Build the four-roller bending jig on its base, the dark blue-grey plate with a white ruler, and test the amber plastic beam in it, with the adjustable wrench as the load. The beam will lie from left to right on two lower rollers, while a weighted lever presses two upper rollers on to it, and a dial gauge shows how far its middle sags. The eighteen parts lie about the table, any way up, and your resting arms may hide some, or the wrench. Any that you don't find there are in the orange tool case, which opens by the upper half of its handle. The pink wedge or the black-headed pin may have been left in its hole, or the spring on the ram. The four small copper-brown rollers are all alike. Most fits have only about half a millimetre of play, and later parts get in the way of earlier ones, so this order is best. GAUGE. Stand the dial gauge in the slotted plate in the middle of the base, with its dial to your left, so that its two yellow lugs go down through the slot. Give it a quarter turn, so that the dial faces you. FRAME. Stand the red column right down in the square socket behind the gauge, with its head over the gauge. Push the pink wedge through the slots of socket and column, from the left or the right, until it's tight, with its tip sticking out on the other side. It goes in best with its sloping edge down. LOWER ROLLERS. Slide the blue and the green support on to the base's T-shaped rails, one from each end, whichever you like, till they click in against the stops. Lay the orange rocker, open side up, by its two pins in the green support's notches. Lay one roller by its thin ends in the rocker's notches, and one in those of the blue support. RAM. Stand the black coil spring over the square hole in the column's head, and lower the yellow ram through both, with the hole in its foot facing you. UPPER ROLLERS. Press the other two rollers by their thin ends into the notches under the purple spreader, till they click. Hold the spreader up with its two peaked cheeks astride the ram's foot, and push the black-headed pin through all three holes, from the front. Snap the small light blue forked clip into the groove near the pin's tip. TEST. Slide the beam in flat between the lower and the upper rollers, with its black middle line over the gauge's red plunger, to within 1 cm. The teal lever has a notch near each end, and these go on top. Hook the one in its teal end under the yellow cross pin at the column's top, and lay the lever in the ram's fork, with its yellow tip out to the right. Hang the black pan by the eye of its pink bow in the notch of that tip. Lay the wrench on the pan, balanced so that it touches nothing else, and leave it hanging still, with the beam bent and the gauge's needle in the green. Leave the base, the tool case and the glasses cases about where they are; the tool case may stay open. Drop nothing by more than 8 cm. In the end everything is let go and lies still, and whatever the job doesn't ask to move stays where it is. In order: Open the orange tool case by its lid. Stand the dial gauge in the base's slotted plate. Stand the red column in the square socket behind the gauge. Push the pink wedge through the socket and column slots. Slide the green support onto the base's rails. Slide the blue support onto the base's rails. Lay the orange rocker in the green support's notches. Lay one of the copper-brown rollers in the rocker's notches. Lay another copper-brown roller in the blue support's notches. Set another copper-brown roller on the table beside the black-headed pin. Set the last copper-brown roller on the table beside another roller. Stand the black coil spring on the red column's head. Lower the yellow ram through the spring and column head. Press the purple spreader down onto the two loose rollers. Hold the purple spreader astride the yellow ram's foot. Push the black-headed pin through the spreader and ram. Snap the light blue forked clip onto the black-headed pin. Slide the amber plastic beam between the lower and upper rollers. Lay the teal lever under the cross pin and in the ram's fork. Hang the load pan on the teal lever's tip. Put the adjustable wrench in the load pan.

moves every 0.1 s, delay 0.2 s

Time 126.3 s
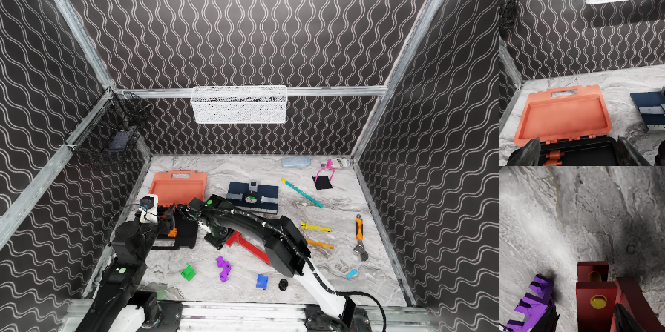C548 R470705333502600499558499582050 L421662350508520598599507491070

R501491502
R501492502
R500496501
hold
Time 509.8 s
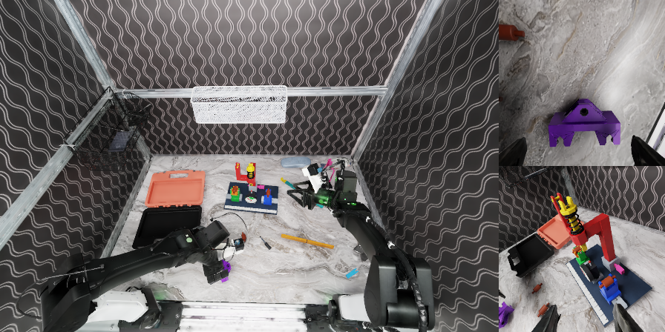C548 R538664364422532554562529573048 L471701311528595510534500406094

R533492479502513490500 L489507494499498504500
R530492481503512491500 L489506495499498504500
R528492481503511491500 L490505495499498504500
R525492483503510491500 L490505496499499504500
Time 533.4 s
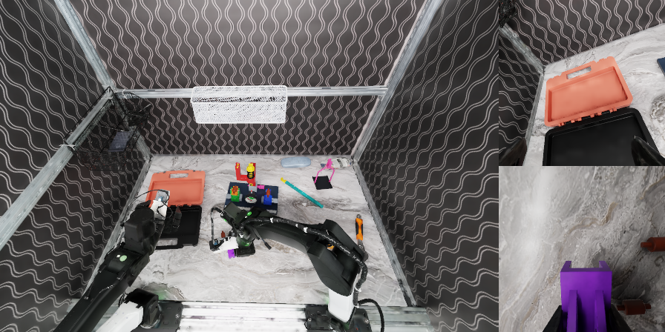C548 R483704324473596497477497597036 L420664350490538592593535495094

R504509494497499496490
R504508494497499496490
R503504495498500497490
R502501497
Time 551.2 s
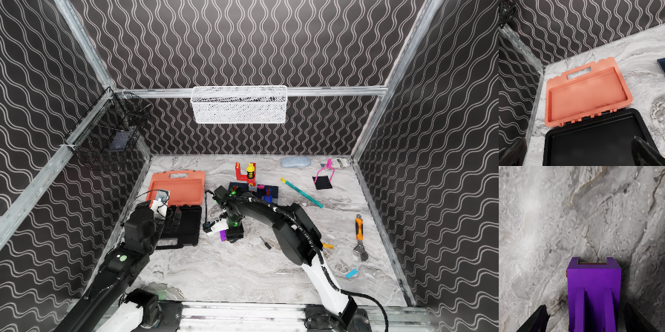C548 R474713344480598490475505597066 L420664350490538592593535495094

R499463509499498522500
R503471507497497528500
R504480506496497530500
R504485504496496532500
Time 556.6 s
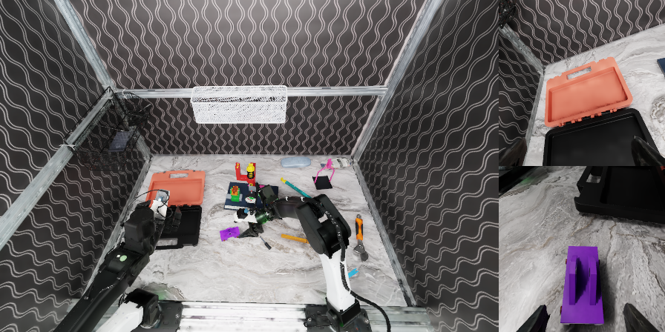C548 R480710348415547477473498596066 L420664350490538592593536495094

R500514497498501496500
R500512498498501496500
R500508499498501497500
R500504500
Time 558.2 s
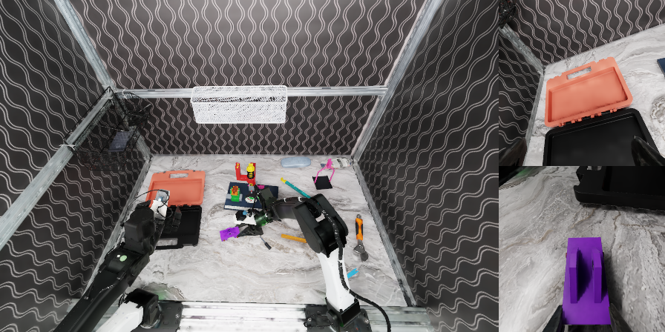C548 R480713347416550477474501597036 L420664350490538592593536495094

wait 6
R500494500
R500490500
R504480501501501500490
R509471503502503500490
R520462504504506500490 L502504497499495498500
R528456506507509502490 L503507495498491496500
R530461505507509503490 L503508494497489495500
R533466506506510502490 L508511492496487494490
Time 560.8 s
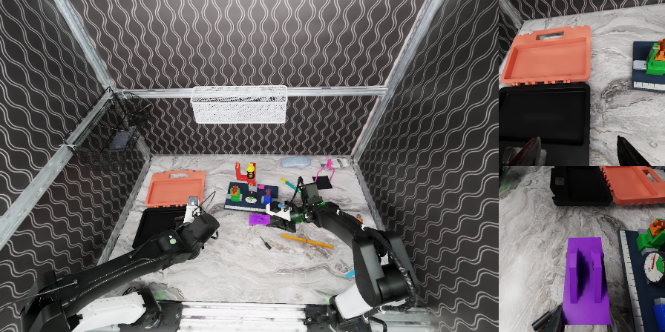C548 R515686347416552514509489599036 L450678343479559578598518513069

R530478497506506501490 L519509489495487496491
R535475495507508501490 L529512489494487496495
R527479496507506502490 L521510489495490498500
R525477494507505502490 L519511487494490498492
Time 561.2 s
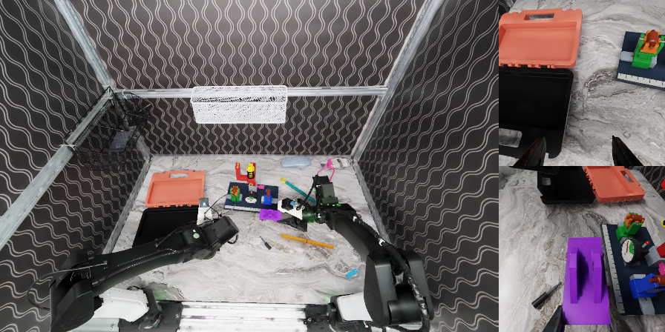C548 R525680348418552525520484597036 L460681342476564573597513521060

R527477495507505503490 L520511486493489497492
R534472495507507503490 L530514486491489497495
R524474496508505503490 L520512487493491499500
R521470497509504503490 L517513486492491500492
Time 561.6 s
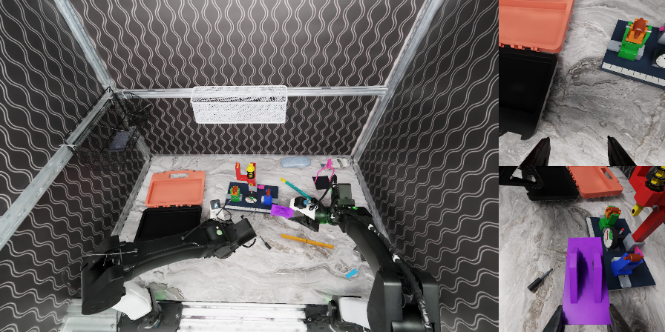C548 R536675348422552536530480593036 L471685340475570567596507528052

R523467499510504503490 L518513485492490500492
R530462501511506503490 L529515484491489499500
R522467501511504503490 L518512485492492501500
R516469499511502503490 L516513484492491501500
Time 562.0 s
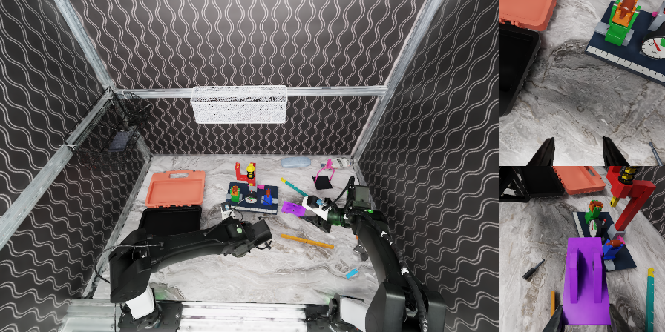C548 R546670348426550545539477589036 L481689338474576560593503536044

R516471498510502503490 L516513484491490501500
R521468500510504503490 L526515485490489500500
R522467501511504502490 L530519482490490500500
R517469500511503501490 L527519480489489501500
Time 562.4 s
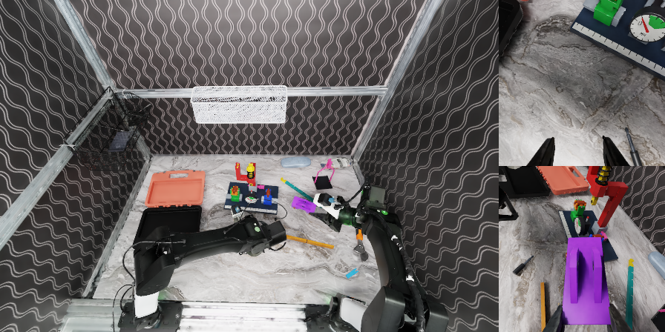C548 R553665348430548552545473585036 L492693336475581553590499543044

R513472499510502501490 L524517481490490502500
R509475499509501501490 L521516482490490502500
R507476500509500501490 L515515483491491504500
R505478500509499501490 L510513484491492505500
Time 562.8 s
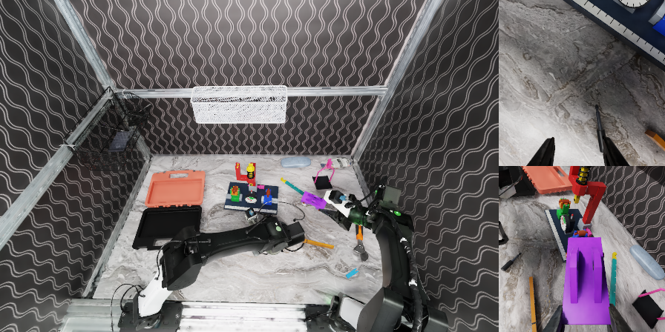C548 R559661349433547558550470581036 L506699333478587544586496551044

R502480500508499501490 L501510485493494506500
R500482499508498501490 L497509486494496507500
R499483499507498501490 L495507487495496507500
R499483499507498501490 L498507489495497507500
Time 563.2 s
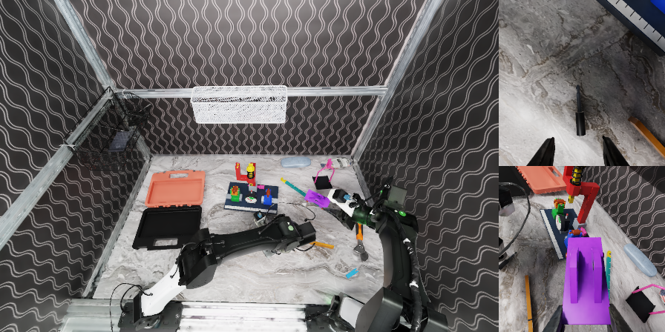C548 R561660349434546560551469580036 L514702331479590538582495557044

R499483500507498501490 L497508489496497507500
R499483500508498501490 L494508489496498508500
R499485500507498501490 L493508489496499508500
R498489500505499501490 L494507491497499507500
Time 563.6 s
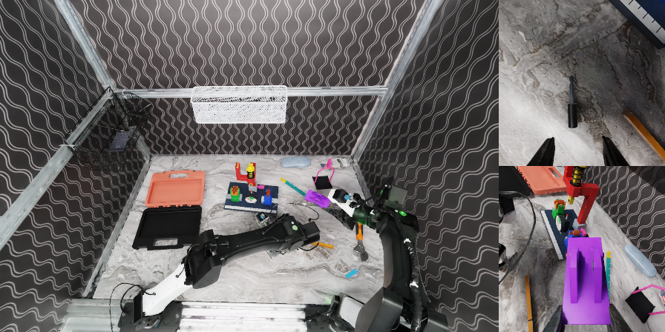C548 R561658349434544561551467580036 L517703331480591536581495559044

R499494501503499501490 L495507492497499507500
R500498501 L492506492498499508500
L490505491498500508500
R501501502 L486505490497500509500
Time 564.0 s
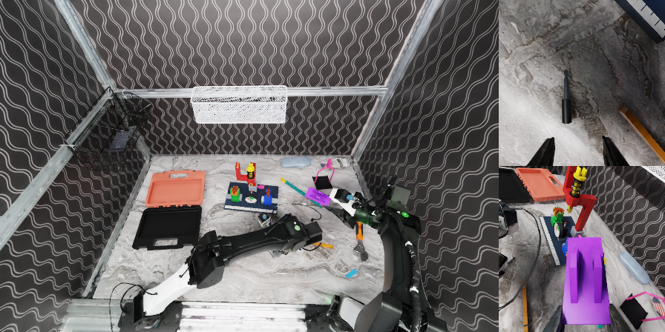C548 R560655348432541561550465579036 L520703331481592535580493559044

R501502501 L486505491498500509500
R501502501 L485505491498500509500
R501502501 L486505492498500509500
R501502500 L487505493498500508500
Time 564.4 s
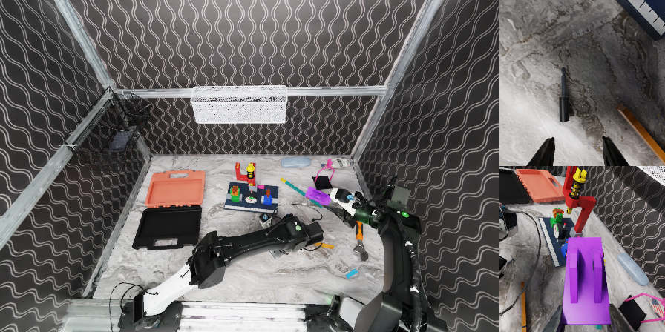C548 R560655349432541561550464579036 L520703330481592535580494559044

R501502500 L489504495498500507500
R501502500 L492501498499500505500
R500502500 L496498500
R500502500 L499497501
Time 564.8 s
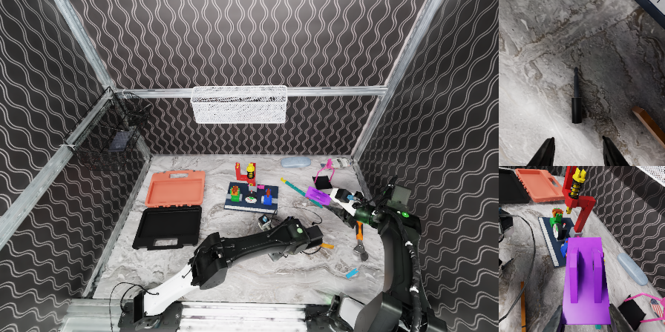C548 R560655349432541562550464579036 L516705328474591533581501559044

R500502500 L500498501
hold
hold
hold
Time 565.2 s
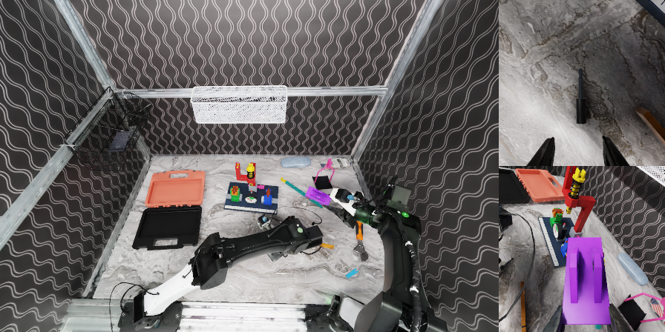C548 R560655349432541562550464579036 L516704328474591533581502559044

hold
L501503503502500500500
L501505504504500500500
L501505504504500500500
L501509503503500500500
L501510502
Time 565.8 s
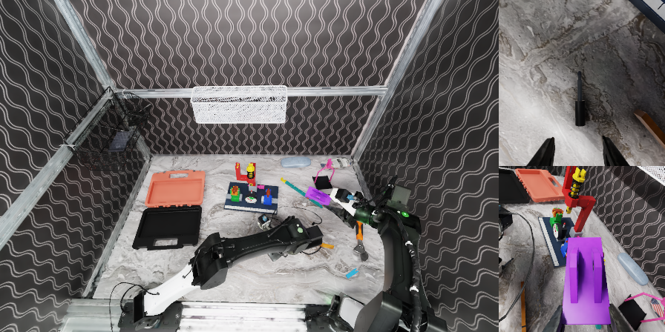C548 R560655349432541561550464579036 L516705329473590535581501559044

L501511502502500501500
L501512502
L500513503
L500512503
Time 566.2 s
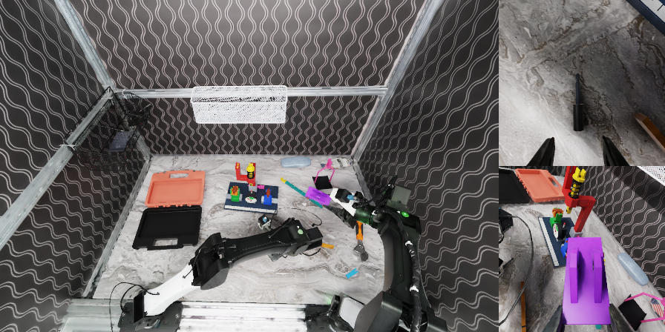C548 R560655349432541561550464579036 L516707330472589537581501559044

L499512503
L499512504
L499511504
L500510504
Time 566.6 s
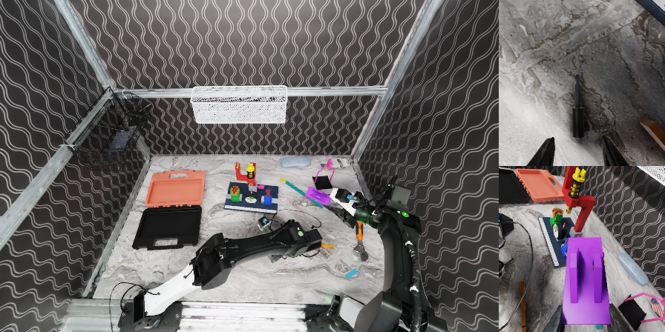C548 R560655349432541561550464579036 L516710330472588537581501559044

L500510504
L500509504
L498510504
L498511504
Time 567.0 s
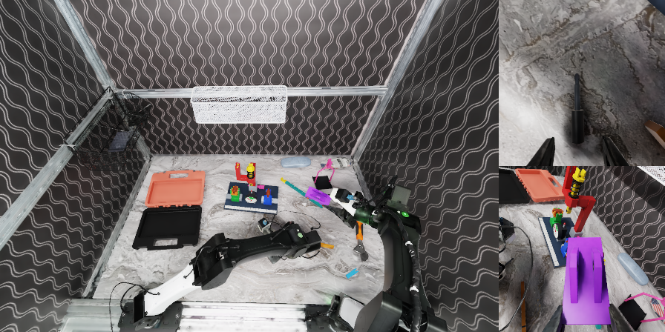C548 R560655349432541561550464579036 L516712330472589537581501559044

L498510505
L498509506
L497509506
L496507505
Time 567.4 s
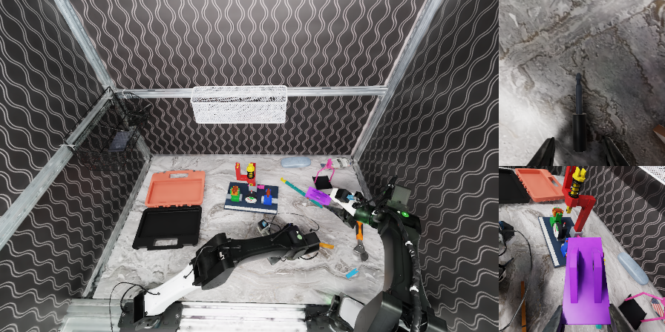C548 R561655349433541561550464579036 L516715330472588537581500559044

L498503505
L498502504
L499502504
L499502504
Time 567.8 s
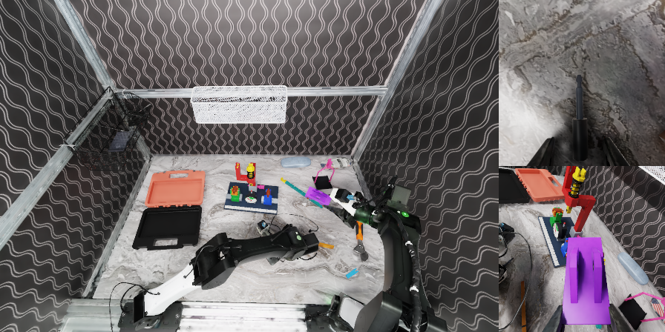C548 R561655349433541561550464579036 L515716330471588538581501559044

L499502504
L499502504
L499502504
L499502504
L499502504499500499460
L499502504499500499460
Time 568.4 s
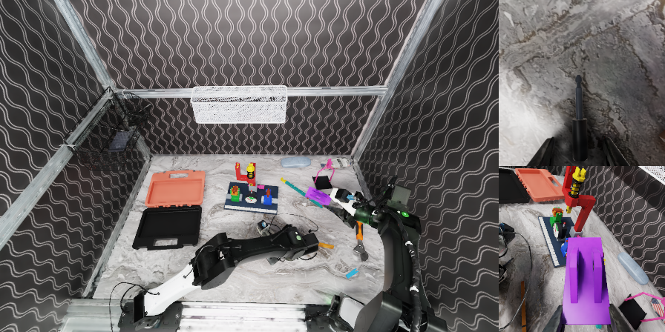C548 R561655349433541561550464579036 L515716330472588538581501559033

L499502503499500499478
L499502502499500499490
L499502502499499499490
L499502502499499499490
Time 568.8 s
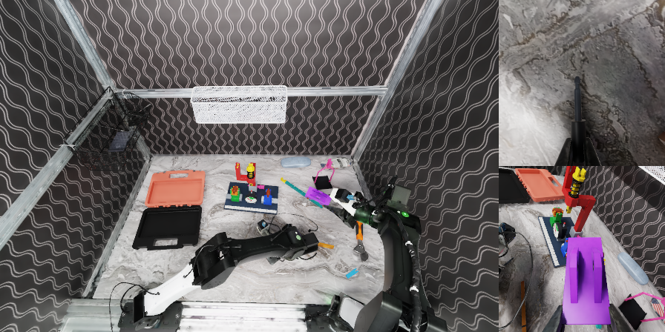C548 R561655349433541561550464579036 L515716331472588538581501558011

L499502502
L499502502
L499502502
L499502502
L499502502
L499502502
L499502502
L499502502
R496504506499499499490 L499497502
R491507512498499499490 L498493502
R482513521496497500490 L501487504499500497490
R475517527495495500490 L503480506500501494490
R476517527495495501490 L505477506501502493490
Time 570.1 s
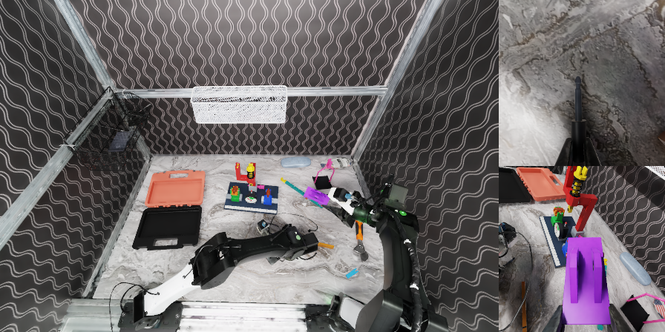C548 R558657351431543559548466581036 L515716331472588538581501558011

R476518528495495500490 L506473507503504488490
R476515529495494500490 L507469508504505483490
R472514530496493500490 L507467510505506480490
R481505525499496500490 L513469511505505481490
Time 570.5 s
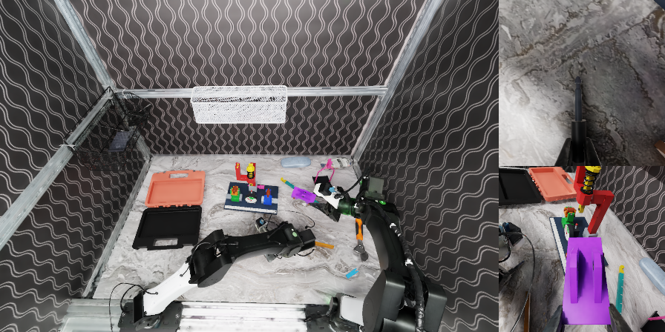C548 R548666357425547547541477588036 L512715333476589539582498557011

R481503525500496500490 L513472512506506480490
R478504526499494500490 L508476511506507480490
R471508531498492501490 L501476510506508479490
R478507523499494501490 L508474511506506482490
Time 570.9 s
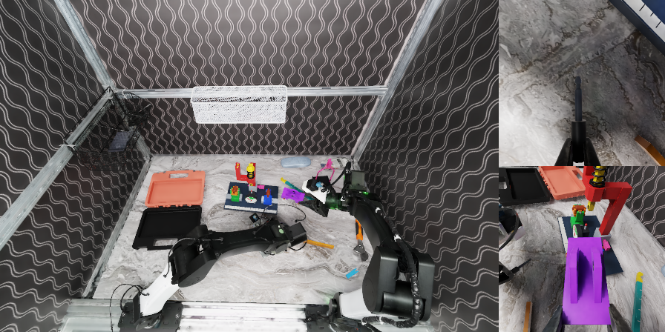C548 R541671363422549539535483592036 L510711335489590543583485553011

R478508522498495501490 L512470513507507479490
R476506524498494501490 L510471512507508479490
R470508529497492501490 L502474510507509479490
R467514529495491502490 L500468514508509476490
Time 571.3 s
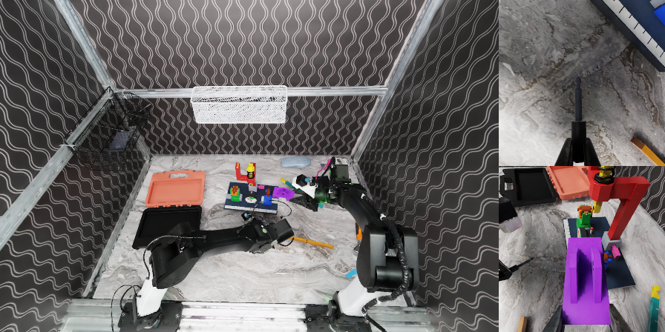C548 R533677369419550530529490595036 L506708337503589546583472549011

R468516526493491502490 L503465517509510473490
R474511520494493502490 L508466514509510475490
R475508518495493502490 L508464516510511473490
R475506517496493502490 L507463516511513471490
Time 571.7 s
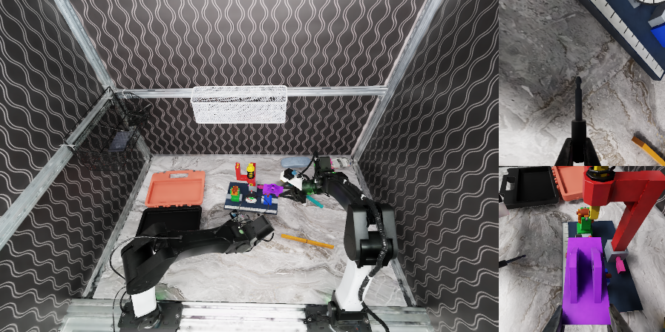C548 R523684379416552518519497598036 L497705341520585548579457543011

R475505518498494502490 L500461517512514469490
R476506514498496503490 L500456519513514467490
R479505507499497503490 L504452519515516465490
R480502505 L506450517516517464490
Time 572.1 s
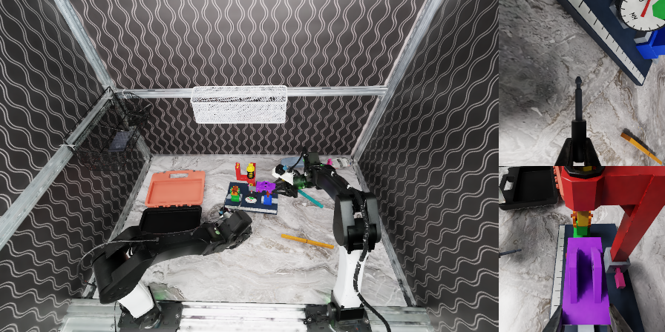C548 R518687384416552513515500599036 L490703344538578549572442538011

R484498505501499502490 L504449516517517465490
R486497505502499502490 L503446516519517465490
R491497505 L502443516520518465490
R494498505 L500441515521518465490
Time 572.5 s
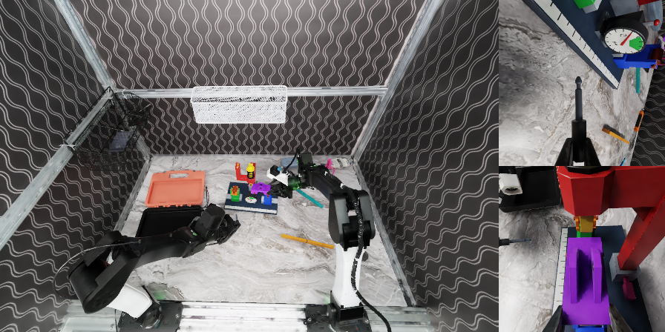C548 R513689384415552510514502599036 L482699350562560550554421529011

R495498505 L498441513521518465490
R495499505 L497444511522518467490
R495499504 L495451508520518469490
R495499504 L495453505519517472490
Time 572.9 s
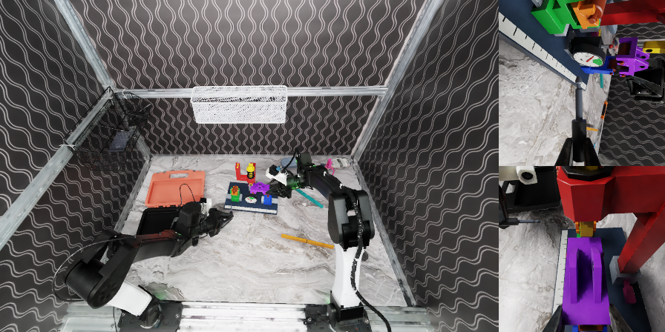C548 R513689384415552511514502599036 L476693356577538551534408519011

R496498504 L499454502518515477490
R497498503 L500457499517513481490
R498497503 L500462498515512484490
R499497501 L499469499513510487490
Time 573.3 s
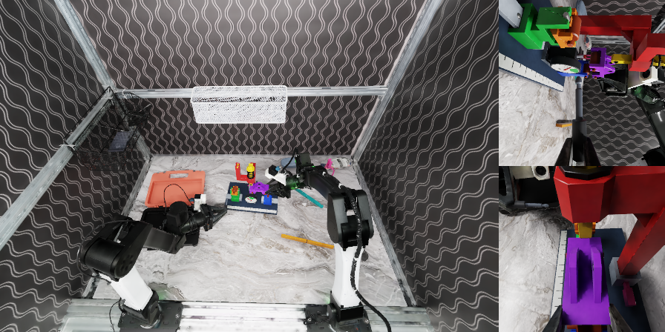C548 R512689385415551511513501599036 L472689359586518547515402511011

R499498500 L498473500511508489490
L501475500511507491490
L501478501510506493490
L501481502509505494490
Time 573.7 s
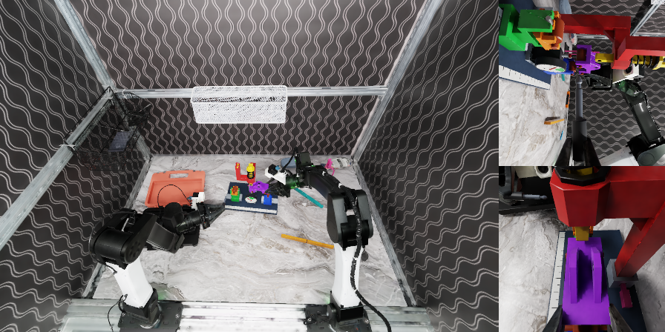C548 R512689385415551511513501599036 L469687360589508544505401509011

L501482503509504495490
L503481503509504496490
L504480502509504497490
L505479501509504497490
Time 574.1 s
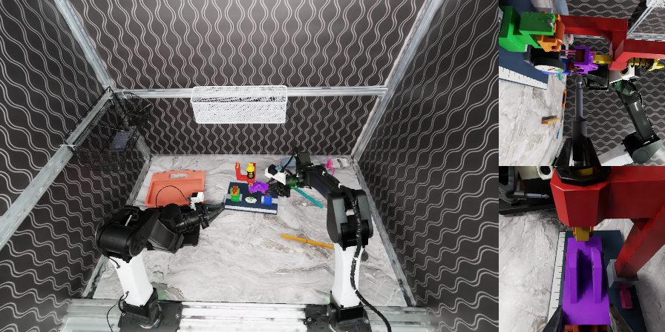C548 R512689385415551511513501599036 L468688361590507544503400509011

L505480501509504497490
L504480501509504498490
L504480501509504498490
L504483500508503498490
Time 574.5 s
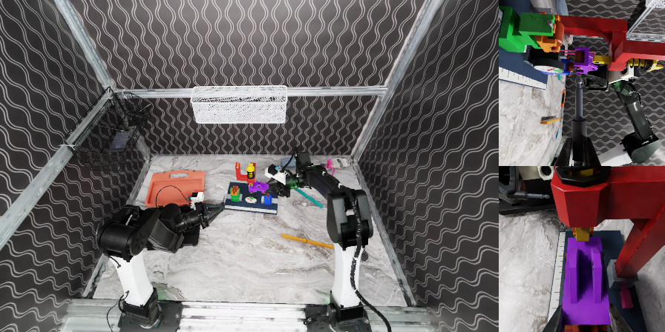C548 R512689385415551511513501599036 L468687361590506543502400508011

L502487499507502498490
L501491499504501499490
L501495500
hold
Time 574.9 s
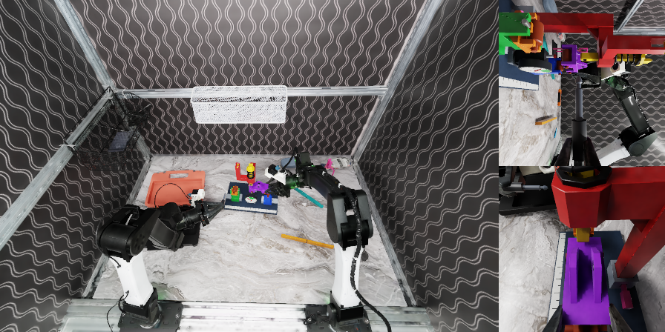C548 R512689385414551511513501599036 L469683361591501541500400501011

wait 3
R499499499
R498499499
R497499498
R496499498
R498499499
hold
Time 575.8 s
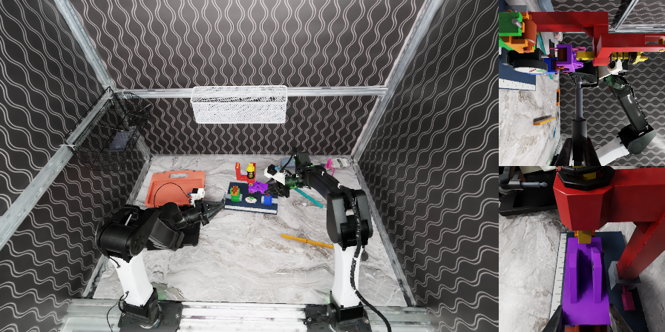C548 R511689385414551510513501599036 L469683361591501541500400501011

hold
hold
hold
hold
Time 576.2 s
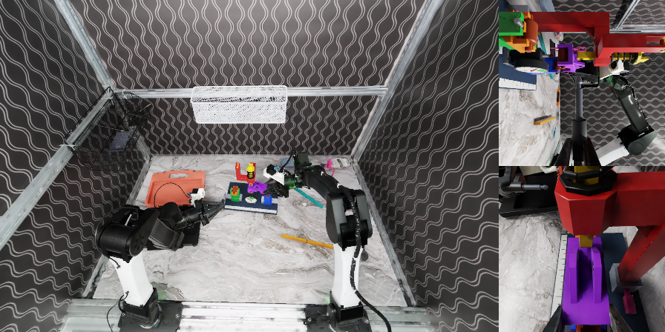C548 R510688385414550510513501599036 L469683361591501541501400502011

R501500500
R500499500
R498498501
R497498501
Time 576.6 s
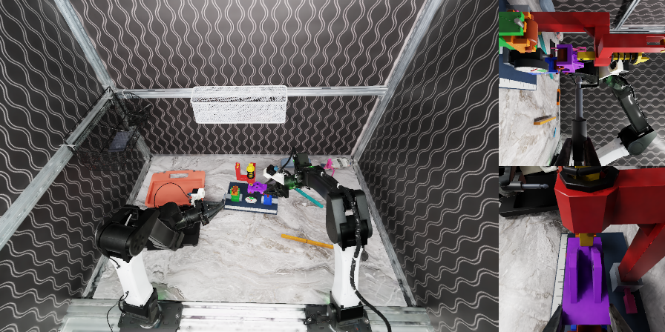C548 R510689385414550510513501599036 L469683361591501541501400502011

R496498501
R496498500501499500490
R496498501
R496498501
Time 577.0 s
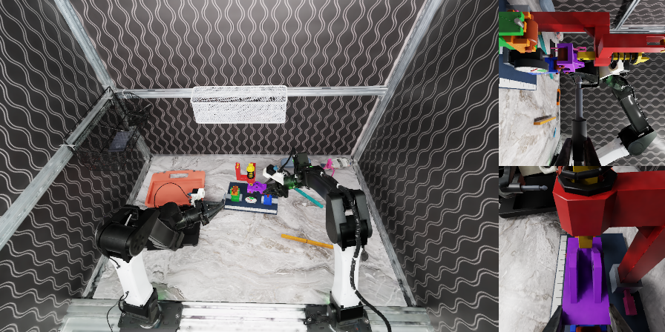C548 R509689385414550510513502599036 L469683361591501541501400502011

R495498502
R495498502
R494498503
R493498503
R491498503
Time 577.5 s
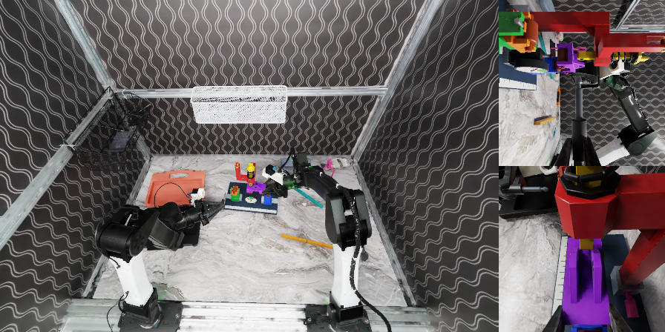C548 R509689385414550510513502599036 L469683361591501541501400502011

R489497504
R487497504
R485497504
R486497504
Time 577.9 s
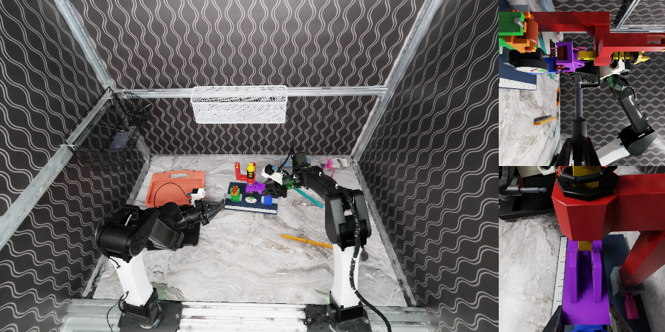C548 R508689385414550511513502599036 L469683361591501541501400502011

R488498503
R491500503
R493500503
R494501503
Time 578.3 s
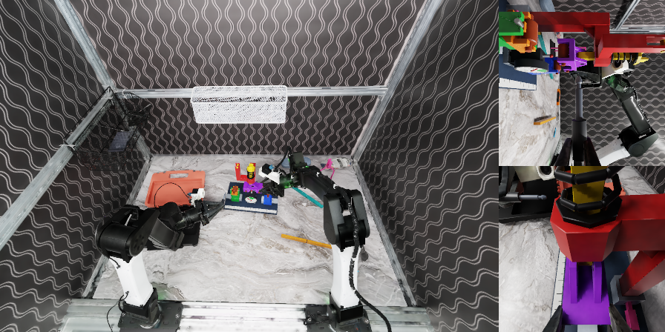C548 R505688385414550511513501599036 L469683361591501541501400502011

R495501503
R495501503
R495501503
R497502502
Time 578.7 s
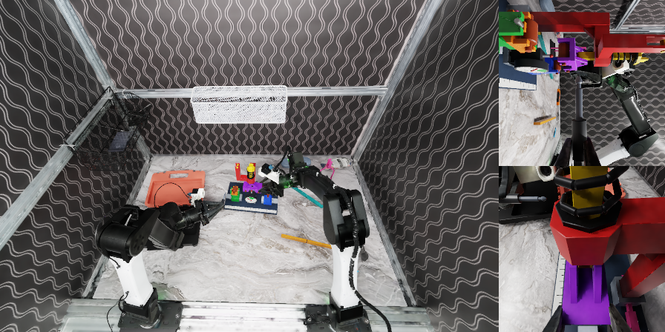C548 R505687386414550511513501599036 L469683361591501541501400502011

R499504501
R502504501
R502504501
R502502501
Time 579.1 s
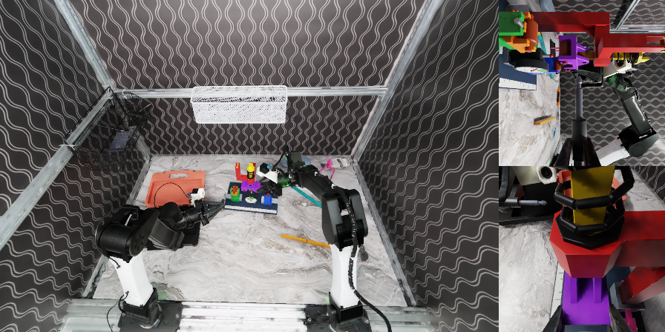C548 R503687386414550510512501599036 L469683361591501541501400502011

R502501501
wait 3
L507500502500499500490
L513501504499497500490
L526501506499497501490
L536503506498496501490
